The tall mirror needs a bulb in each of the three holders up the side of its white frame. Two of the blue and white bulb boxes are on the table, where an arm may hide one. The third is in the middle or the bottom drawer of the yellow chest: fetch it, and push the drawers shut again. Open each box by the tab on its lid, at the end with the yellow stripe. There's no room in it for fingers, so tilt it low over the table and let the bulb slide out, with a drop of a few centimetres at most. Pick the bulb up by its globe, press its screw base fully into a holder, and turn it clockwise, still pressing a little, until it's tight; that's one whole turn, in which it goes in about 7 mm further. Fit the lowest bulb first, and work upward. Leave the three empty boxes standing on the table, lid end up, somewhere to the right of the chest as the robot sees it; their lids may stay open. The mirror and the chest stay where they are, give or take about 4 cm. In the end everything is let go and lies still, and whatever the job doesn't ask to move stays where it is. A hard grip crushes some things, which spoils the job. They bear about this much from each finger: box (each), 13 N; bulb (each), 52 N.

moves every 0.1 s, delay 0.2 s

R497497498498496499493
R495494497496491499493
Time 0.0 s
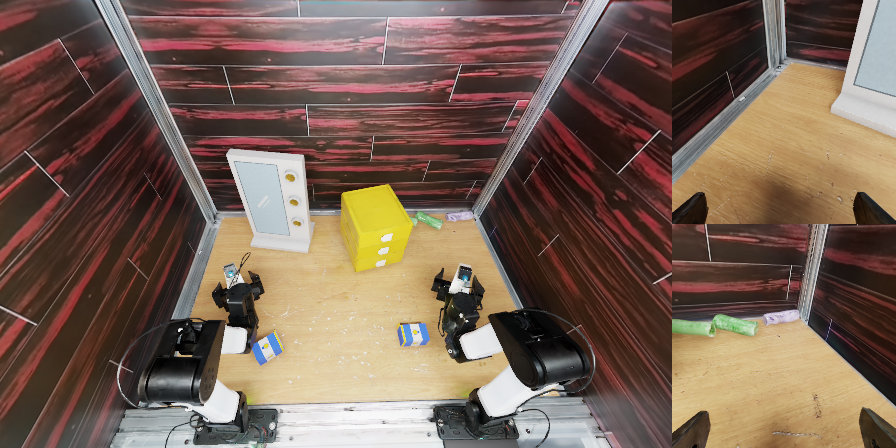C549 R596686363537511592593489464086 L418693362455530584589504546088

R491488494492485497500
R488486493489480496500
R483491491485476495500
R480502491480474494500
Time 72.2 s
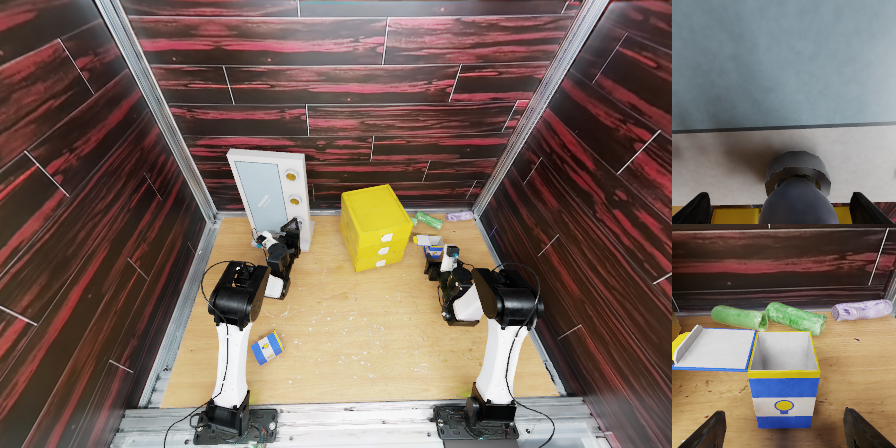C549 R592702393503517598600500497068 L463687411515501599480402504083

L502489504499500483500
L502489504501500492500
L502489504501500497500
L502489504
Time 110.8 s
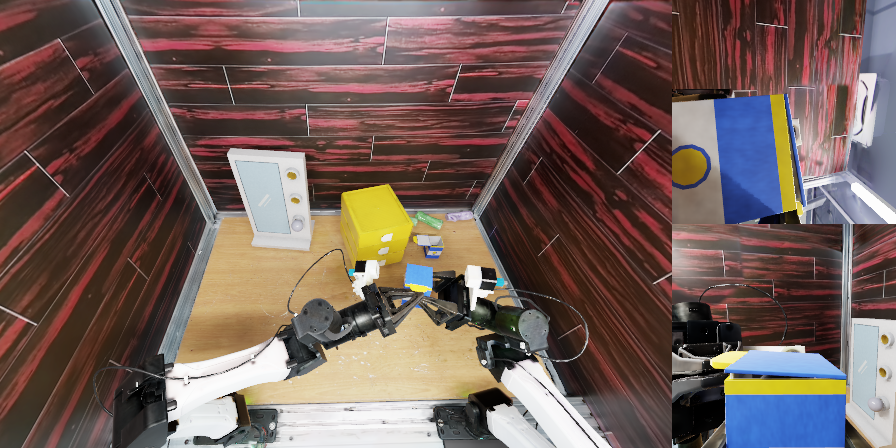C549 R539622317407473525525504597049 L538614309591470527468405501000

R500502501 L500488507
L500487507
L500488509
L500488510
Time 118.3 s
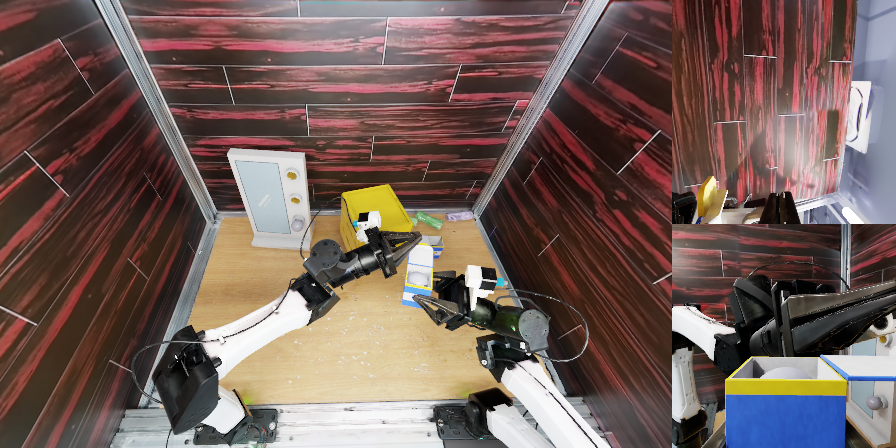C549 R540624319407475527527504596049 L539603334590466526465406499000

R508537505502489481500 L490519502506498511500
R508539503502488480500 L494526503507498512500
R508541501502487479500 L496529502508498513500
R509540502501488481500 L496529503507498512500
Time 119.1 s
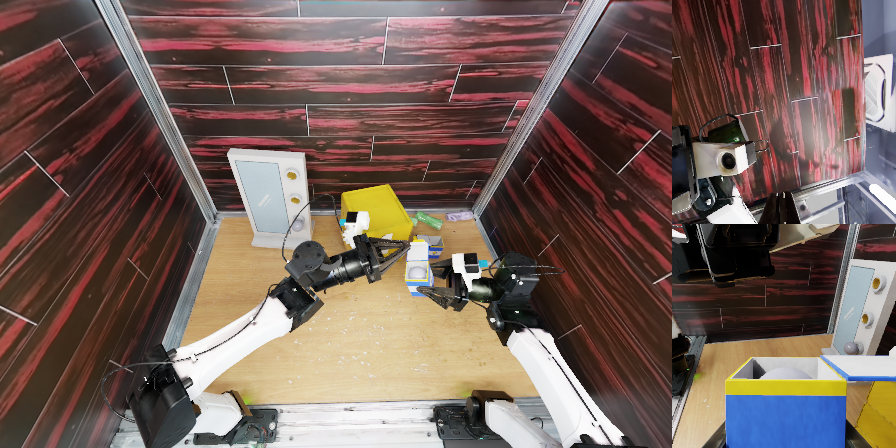C549 R547643333403510522521495598049 L534607329595476521480404480000

R520560498496486477500 L499534502509497512500
R519556496497486478500 L499533502509497511500
R520555496497485478500 L500535502509498511500
R519551495496485479500 L501536502510498511500
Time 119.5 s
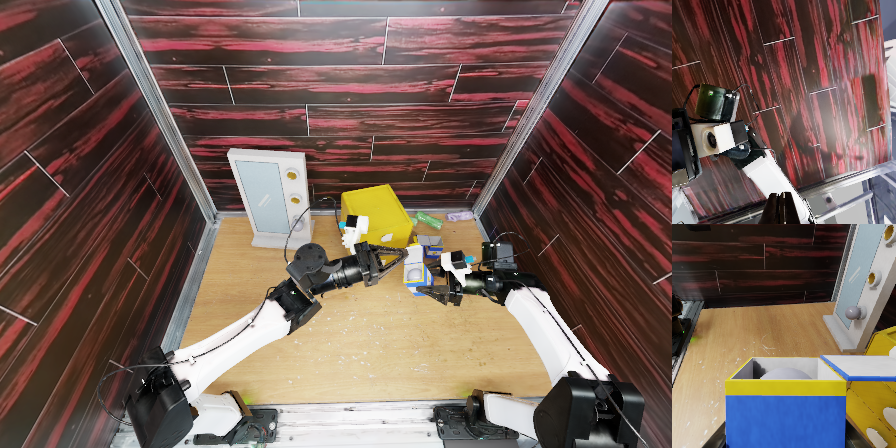C549 R552655339405527518516493598049 L534612329596481521488405471000

R515541493497487483500 L501535501509498511500
R513535497498490485500 L501537501509498511500
R514534503497492486500 L501538501510498511500
R514534506496494487500 L502538500509498511500
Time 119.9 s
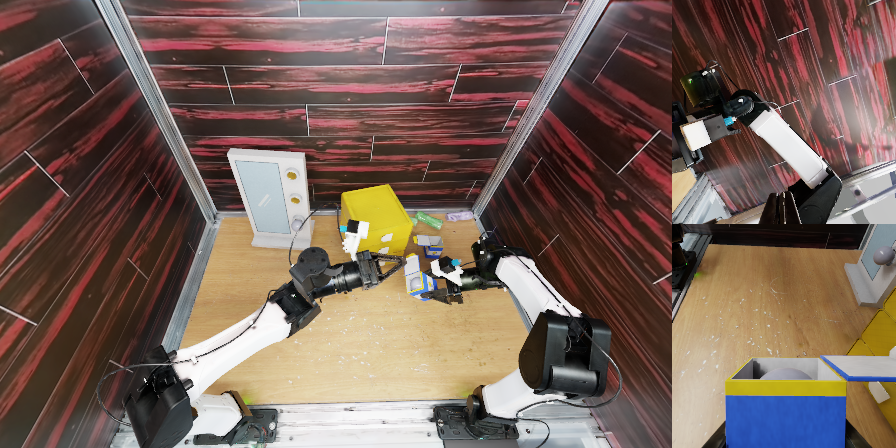C549 R558670341413549506502491600049 L534619329597487521496408461000

R515536508495495486500 L503538499510499511500
R515537509495495486500 L504539499510498511500
R513534511496495487500 L503539500509498511500
R513537511496495486500 L504542501509497512500
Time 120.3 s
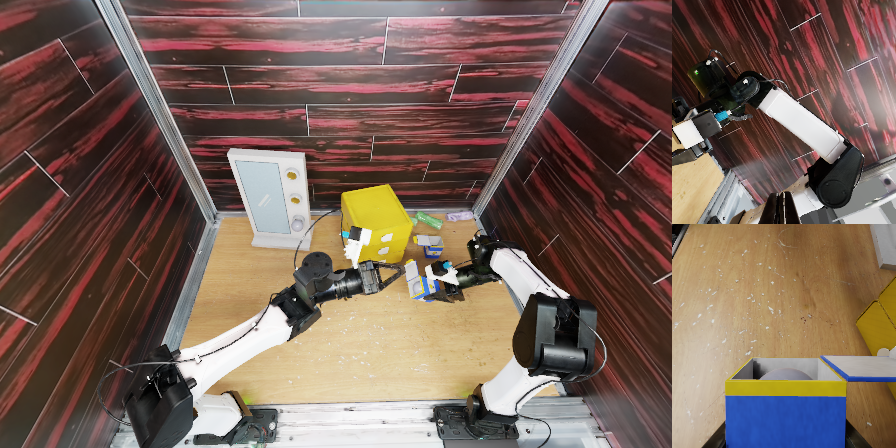C549 R564683347425566500494493600049 L536627327598494520505414450000

R513539511496495484500 L504544502510497512500
R509534508496495486500 L504542504509496511500
R507537506496494484500 L504547504509496513500
R506540505496494482500 L505551505511496514500
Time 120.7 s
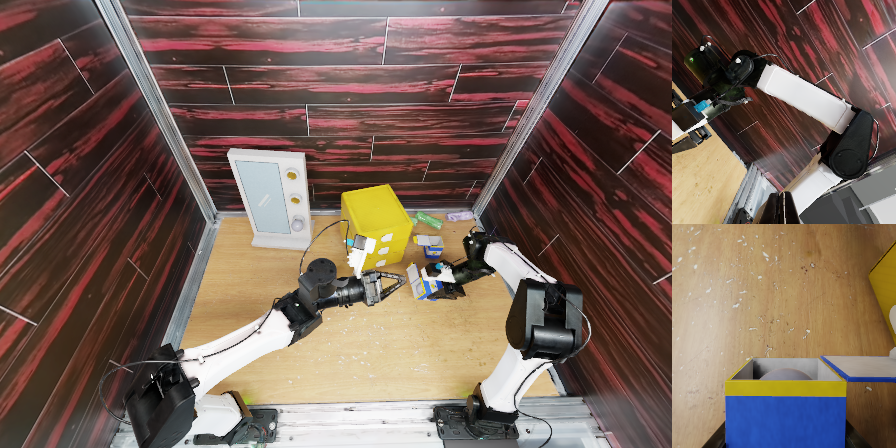C549 R569693351437577497489494599049 L537633325598498519510420441000

R504541501496495483500 L506555504512496516500
R501539499496496485500 L506559504513495517500
R498526495497499483500 L504558503514495517500
R494515490498500481500 L503556503514495517500
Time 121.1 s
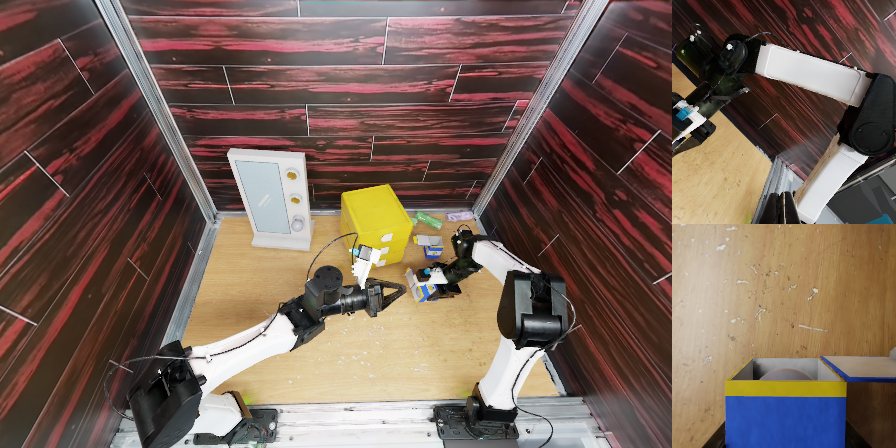C549 R572703355454589495481496598049 L539642324598506520519430431000

R491509486498502478500 L502555504514495517500
R492503486499503476500 L501554504515495516500
R494499487501504478500 L500554504515495517500
R497500488501505479500 L499553503515495516500
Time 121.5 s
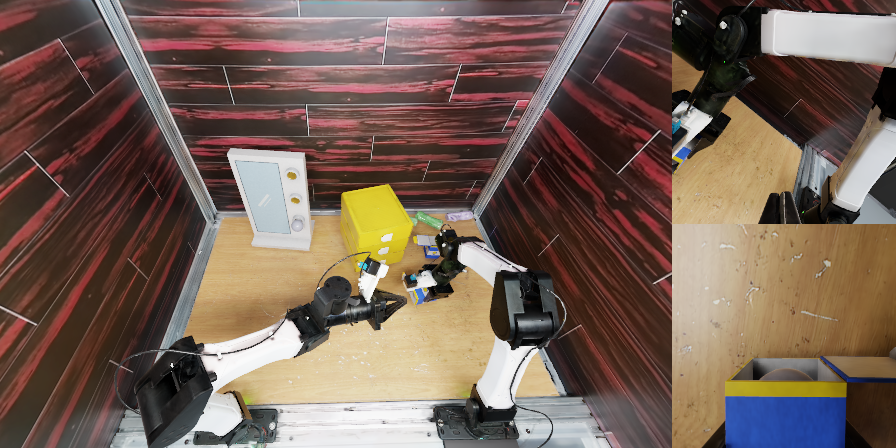C549 R569707355476597496477498597049 L541653322596515523528445421000

R499502487500505481500 L499549503516495516500
R499503486499504482500 L499548503516495515500
R499503486499504483500 L499546504516495515500
R498502486499504484500 L498545504516495515500
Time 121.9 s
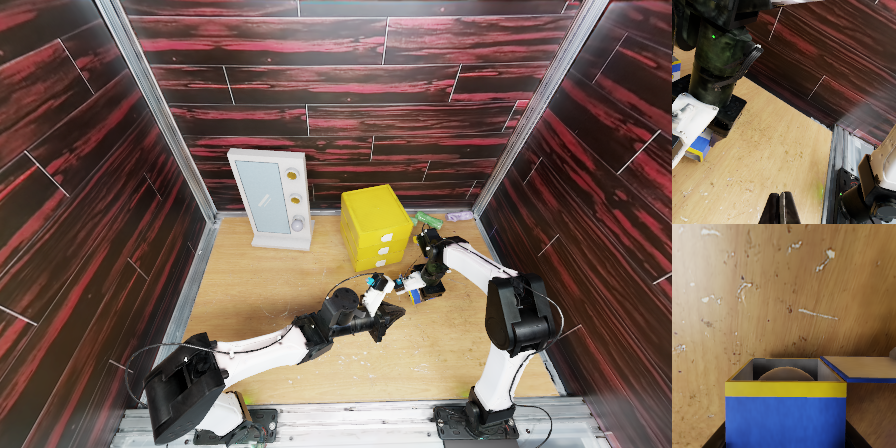C549 R568706355500600502478498597049 L542665320593525528536464414000

R498502486499503485500 L497543504516495514500
R499502486498503486500 L496540504515495513500
R500503486497503488500 L495535505512495511500
R500503487497503490500 L495531506510495509500
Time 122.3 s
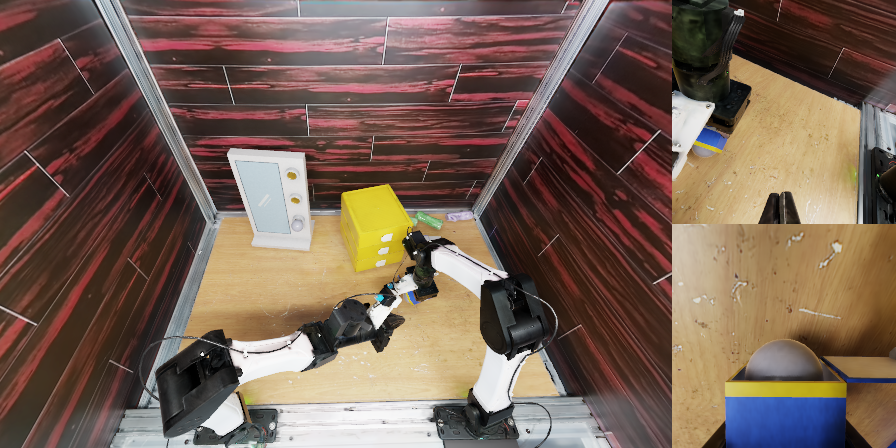C549 R566705355514599506478497598049 L543674319589532533540482410000

R500506487496503491500 L495527506509495508500
R500507486495502492500 L495527505507496507500
R500508486494502493500 L494526504506496507500
R500508486494502493500 L494525504505496507500
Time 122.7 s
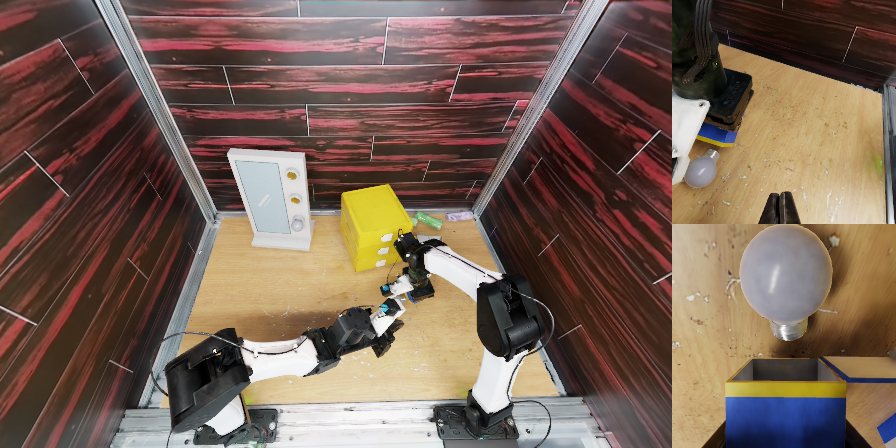C549 R566705355522597509479496598049 L543678319587533537542492409000

R500508486494501494500 L494524503504496506500
R499508485495501491500 L494521503502497505500
R498508484495501488500 L493520504501497504500
R498507485495501489500 L493518504500497503500
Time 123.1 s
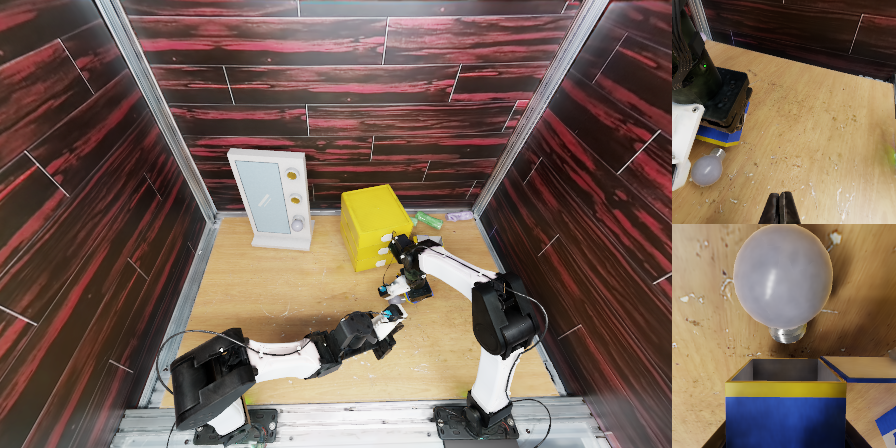C549 R565705355529595510480496598049 L543680319585534539542498409000

R500507486494502493500 L493518504499497503500
R504506486494502496500 L493519504499497503500
R505506486494502497500 L494519504499497503500
R504507486493501497500 L494516503499497503500
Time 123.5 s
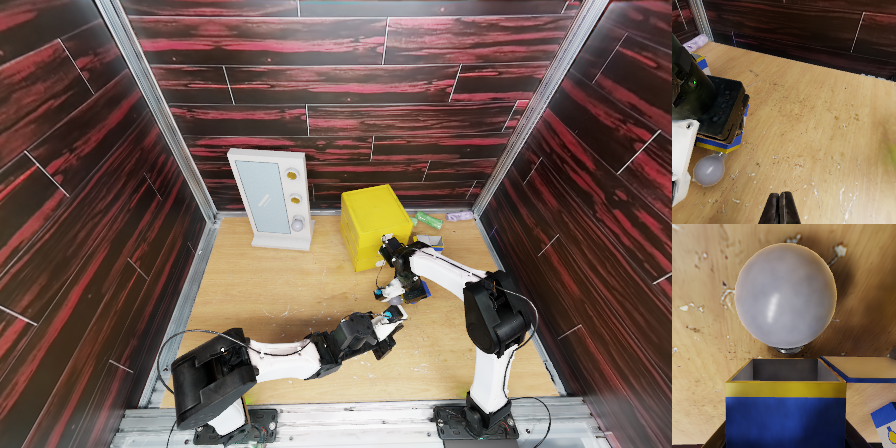C549 R564705355535593511479496598049 L543681319585534540543499410000

R504507486493501498500 L496508503
R503507487493501498500 L498500503
R502505490495500499500 L500498502
R500504493497500500500
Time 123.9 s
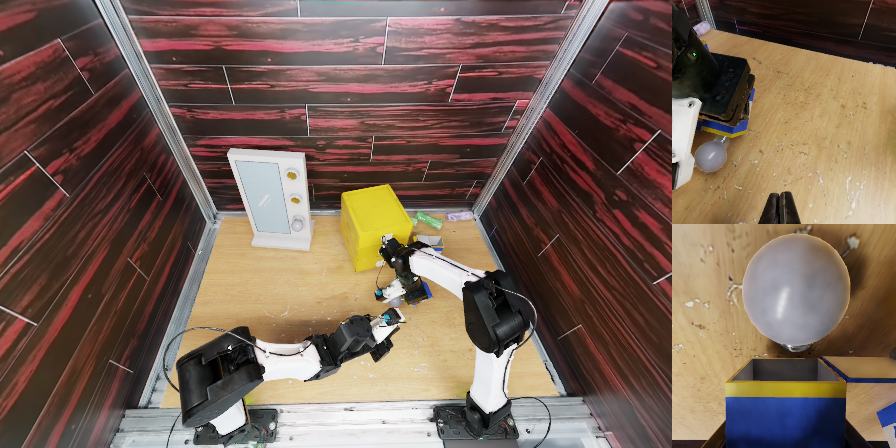C549 R565706353537593508481500598049 L542685319583536542545500411000

R499502495
R499502496
R499502496
R499502497
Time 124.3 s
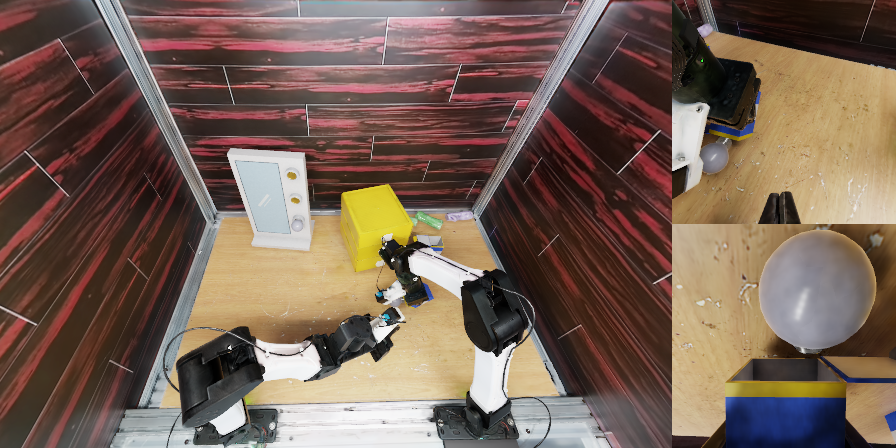C549 R565706352537593506481501598049 L542684319583536542545500411000

hold
hold
hold
hold
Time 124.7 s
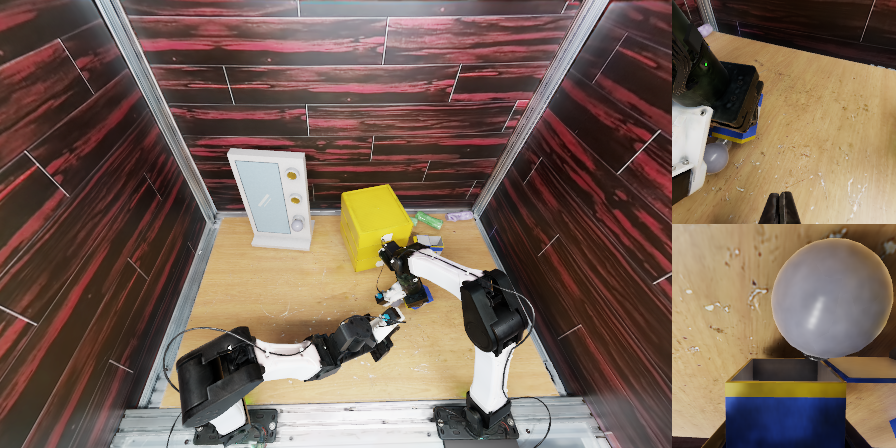C549 R565707351537593505481502598049 L542684319583536542545500411000

hold
R500499502
R500499501
R500499502
R500499502
R499498502
R499498502
R498499501502500496500
R496498501502500491500
R493498501504500484500
R494499501504501478500
R499500501503502481500
R504499499503502480500
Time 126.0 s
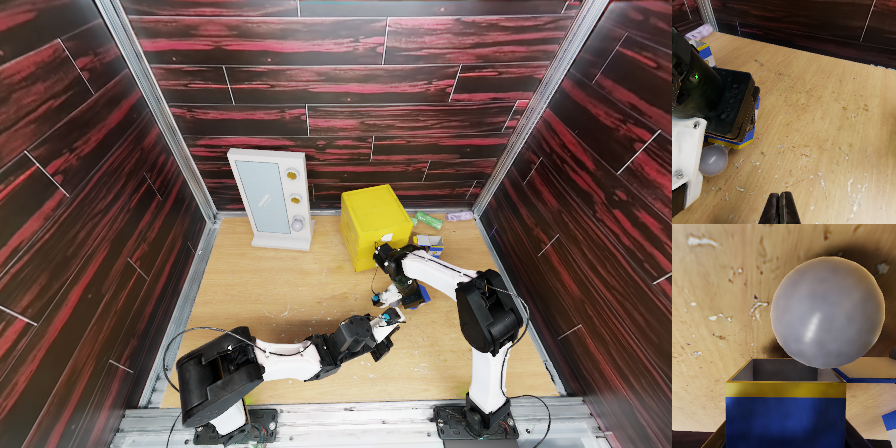C549 R561707351545589509479501598049 L542684319583536542545500411000

R506496499504503477500
R505495501504502480500
R505500500503501485500
R509501499501501489500
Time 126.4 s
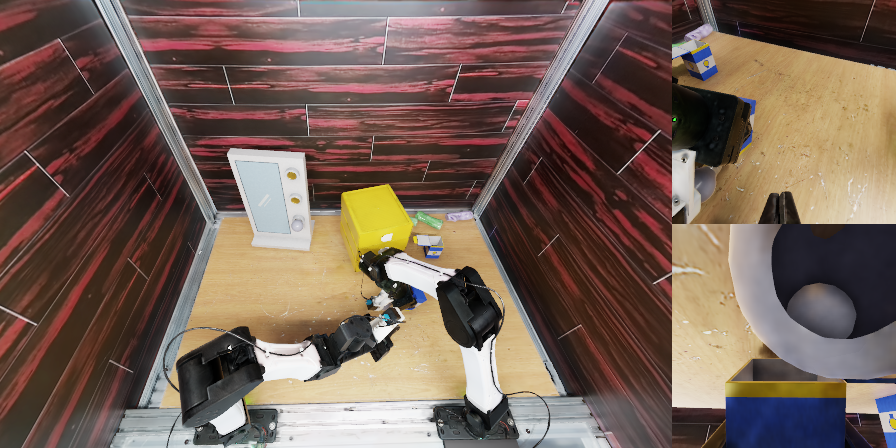C549 R559708351559580511480501598049 L542684319583536542545500411000

R510503500500501492500
R509503499499501493500
R508503499499500493500
R507502499499500494500
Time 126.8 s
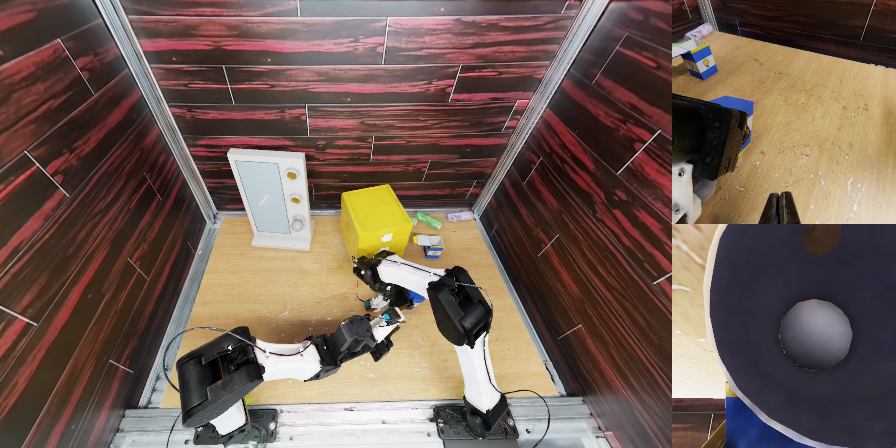C549 R559708351562578512481500598049 L542685319583536542545500411000

R507502499498500494500
R507502499498500494500
R507502499498500494500
R506502499498500495500
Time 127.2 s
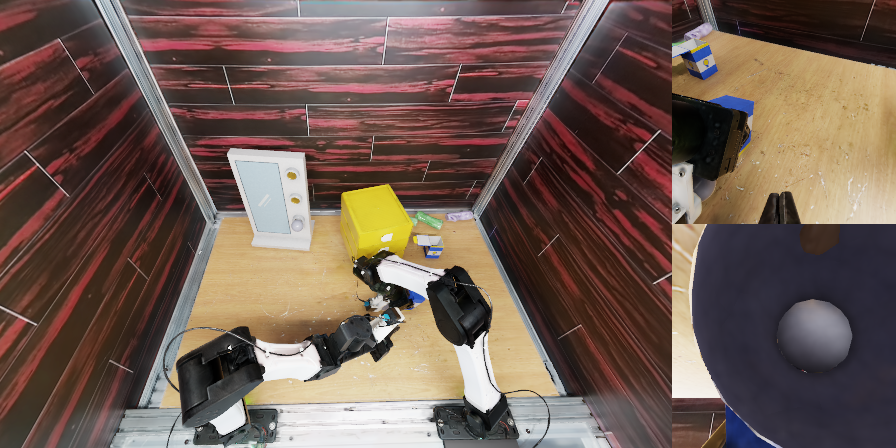C549 R560708351563577513481499598049 L542685319583537542545500411000

R504501498498500497500
R502500498
R501500498
R501501498
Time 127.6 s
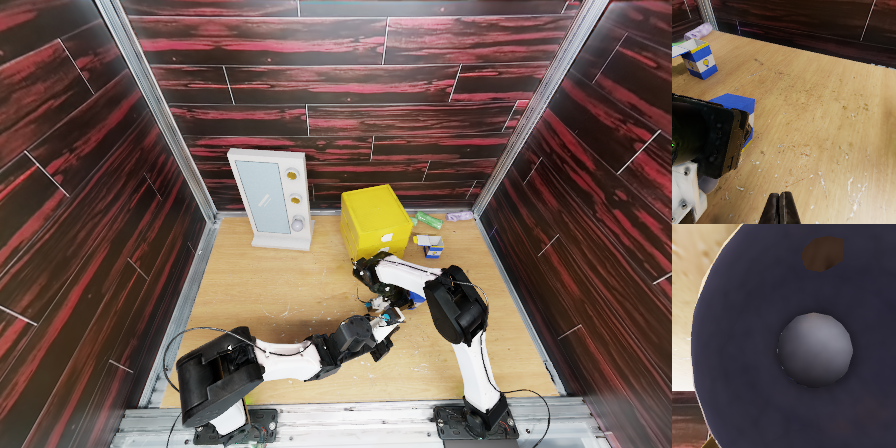C549 R561709351566574513481500598049 L542685319583537542545500411000

R500501498
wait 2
R500497499499500502500
R499493499498500504500
R501488499497500511500
R501484500496500517500
R504483501496500523500
